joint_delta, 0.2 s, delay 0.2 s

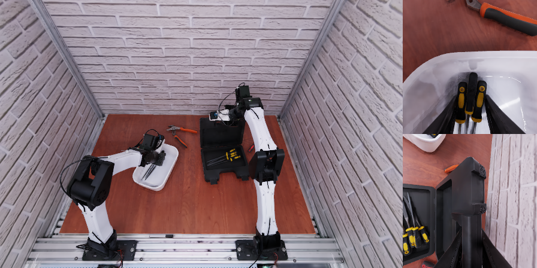R joints 7 136 144 -69 -27 -90, 543 -162 192, 37 50 -78, 87 11 48, 24. L joints -19 110 65 -14 -4 2, 427 165 19, 49 -11 -87, -32 -94 -7, 44. Camera -104 -48 901, 62 -1 -79, 0 -100 2

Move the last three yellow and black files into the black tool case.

R500500500500500500496 L489459552396501495496
